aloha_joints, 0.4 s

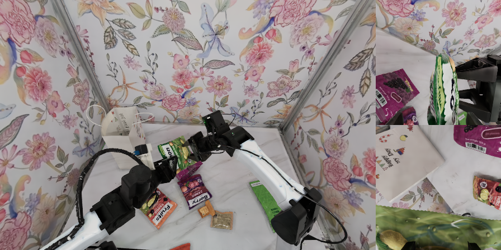R joints 36 110 114 -54 -29 87, 351 49 267, 16 73 -67, -60 -47 -65, 44. L joints -42 56 48 -9 -17 -47, 289 109 291, 88 -39 -27, -14 -76 64, 64. Camera -44 23 834, 69 3 -72, 5 -100 0
[-0.738, 0.976, 0.842, -0.154, -0.305, -0.821, 0.68, 0.623, 1.927, 1.993, -0.948, -0.513, 1.527, 0.47]

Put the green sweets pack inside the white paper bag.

[-0.719, 1.032, 0.875, -0.120, -0.260, -0.825, 0.68, 0.621, 1.931, 1.995, -0.958, -0.513, 1.525, 0.44]
